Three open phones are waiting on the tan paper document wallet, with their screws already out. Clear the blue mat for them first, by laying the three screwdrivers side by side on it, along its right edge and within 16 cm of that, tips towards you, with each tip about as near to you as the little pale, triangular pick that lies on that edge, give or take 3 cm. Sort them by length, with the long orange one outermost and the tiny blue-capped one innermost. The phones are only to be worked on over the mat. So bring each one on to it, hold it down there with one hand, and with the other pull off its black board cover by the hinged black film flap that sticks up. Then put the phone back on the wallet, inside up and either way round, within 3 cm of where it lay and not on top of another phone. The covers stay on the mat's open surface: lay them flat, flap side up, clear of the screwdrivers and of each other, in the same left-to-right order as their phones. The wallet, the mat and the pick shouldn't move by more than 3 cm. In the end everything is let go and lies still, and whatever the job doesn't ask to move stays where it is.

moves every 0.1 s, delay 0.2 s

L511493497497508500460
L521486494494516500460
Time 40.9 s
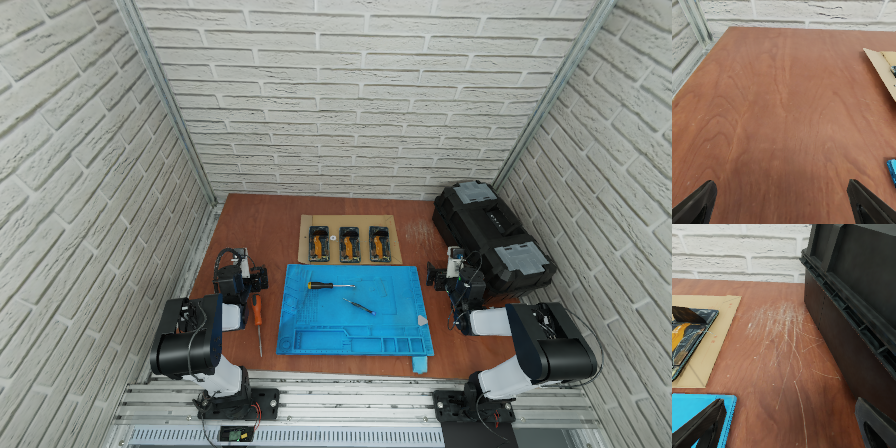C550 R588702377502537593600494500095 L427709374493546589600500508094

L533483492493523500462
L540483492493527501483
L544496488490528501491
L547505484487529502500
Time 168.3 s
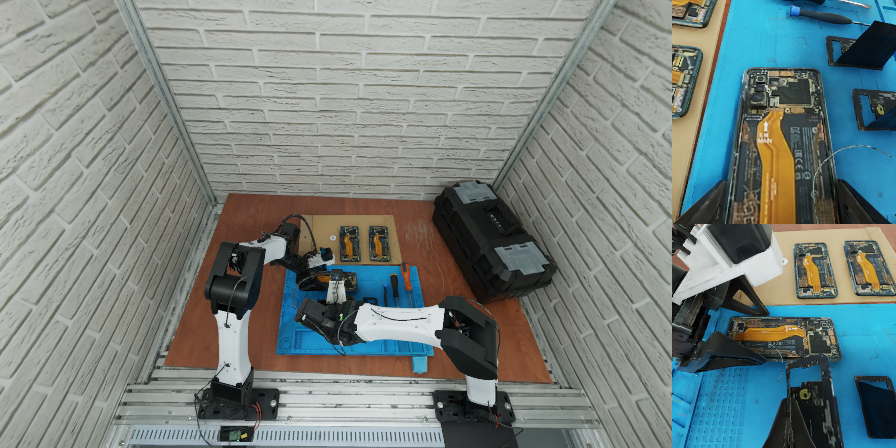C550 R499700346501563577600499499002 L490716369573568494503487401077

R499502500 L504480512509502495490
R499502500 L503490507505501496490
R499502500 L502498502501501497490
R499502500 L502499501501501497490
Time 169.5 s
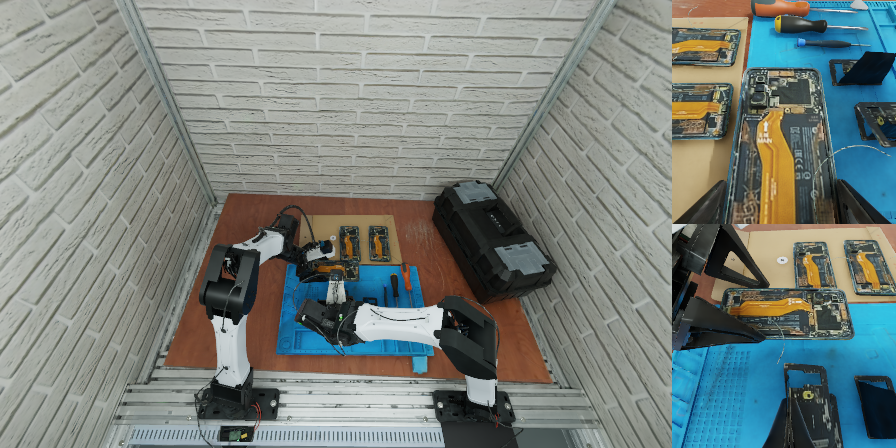C550 R499700346502563577600498499002 L491708373576565500501499400077

L499503499
R496496500 L500503499
R492493500 L500503499
R490490500 L500503499
R491490499 L500503499
R497495499 L500503499
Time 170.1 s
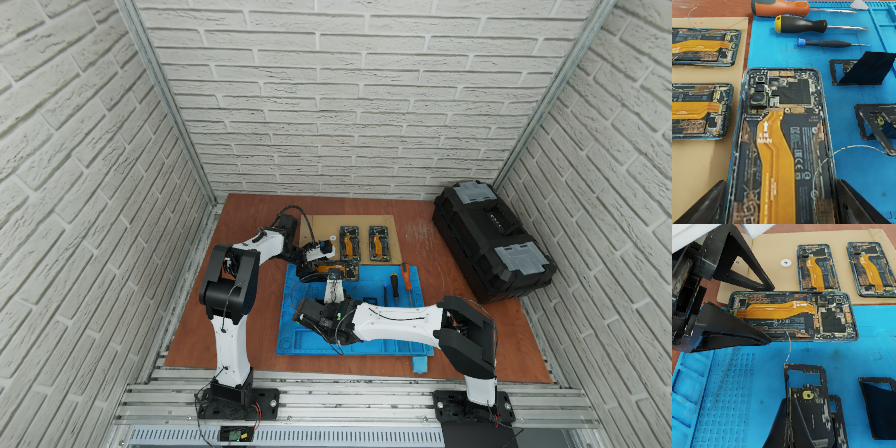C550 R497699346501563578600499500002 L491708373576565500501499400077

R502499499 L500503499
R505502499 L499502499
R505503499 L499502499
R504502499 L500502499
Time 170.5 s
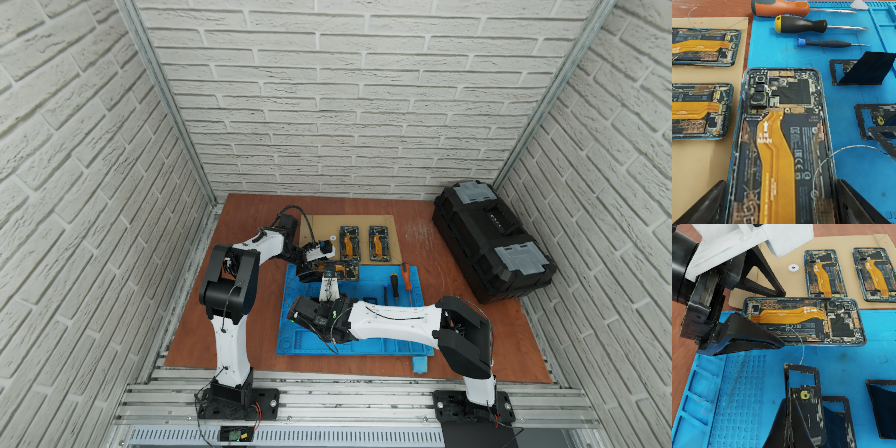C550 R495696346500563578600499501002 L491708373576565500501499400077

R503502500 L500502499
R503502500 L500502499
R502501500 L500502499
L500502499
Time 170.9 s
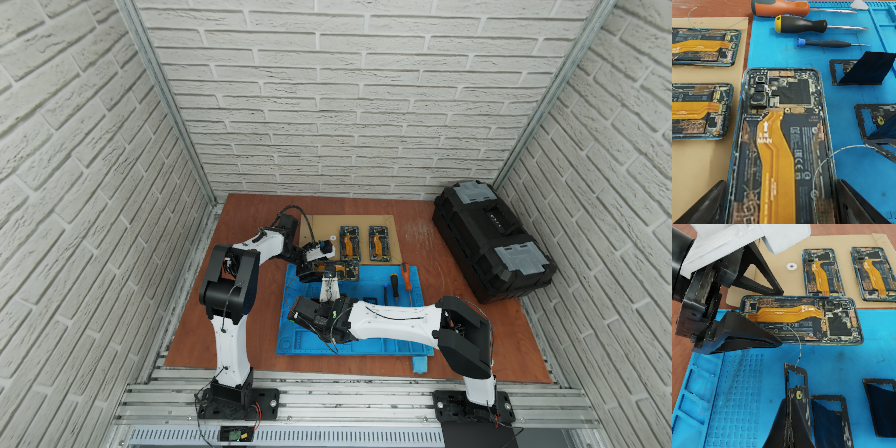C550 R495697346501563577600498500002 L491708373576565500501499400077

L500502499
hold
hold
hold
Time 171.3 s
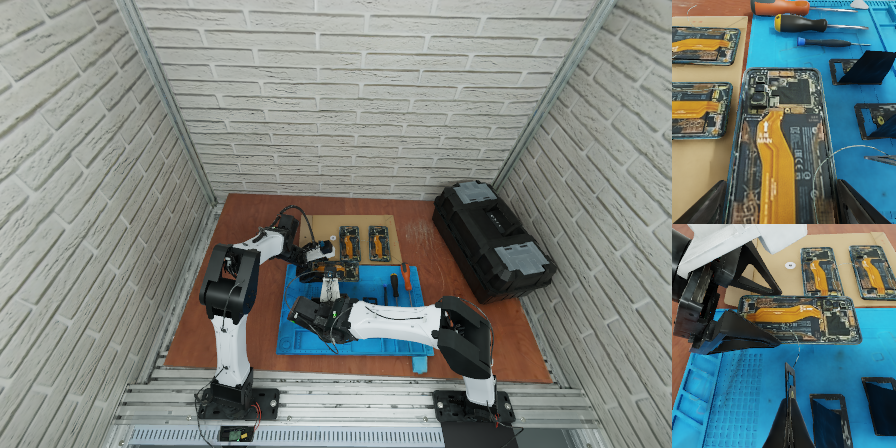C550 R495697346501564577600498500002 L491708373576565500501499400077

hold
hold
hold
hold
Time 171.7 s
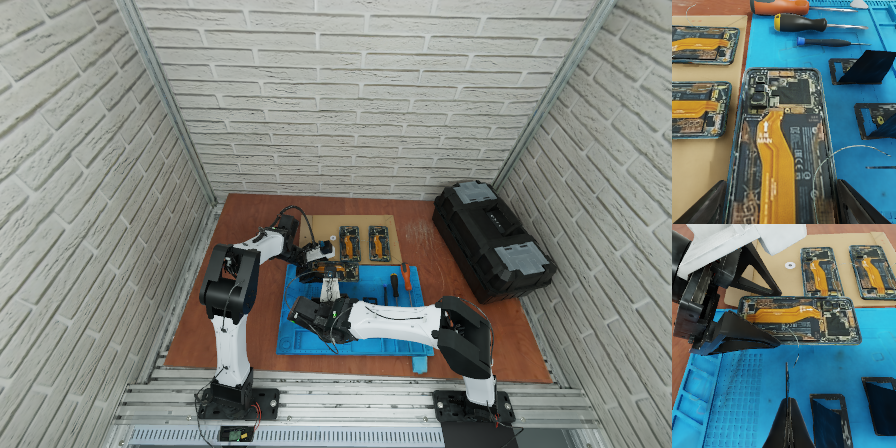C550 R495697346501564577600498500002 L491708373576565499501498400077

hold
R509505500
R518510500
R517511500
R508501501501499503500
R494496502502499509500 L498499505500491500490
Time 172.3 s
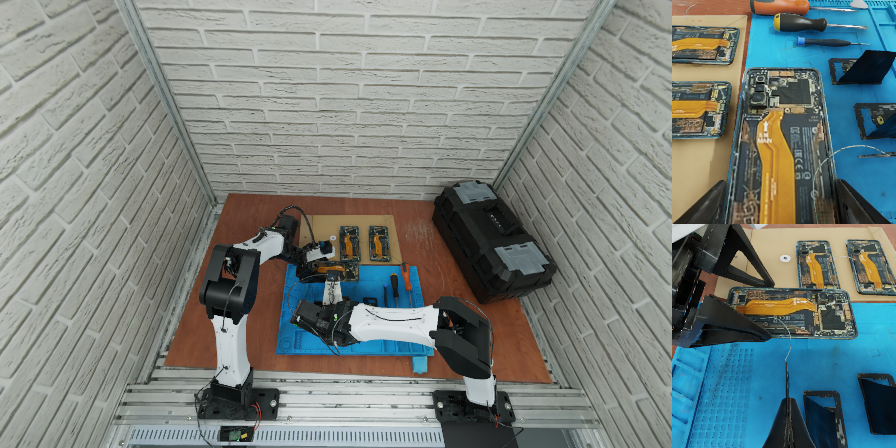C550 R499702345504564576600494500002 L491708373576565499501498400077

R490500500502500511500 L497498511500483500490
R488506500501500511500 L496494516500475500490
R484509500500500512500 L496482526505472500490
R481516501500500512500 L496472534509469500490
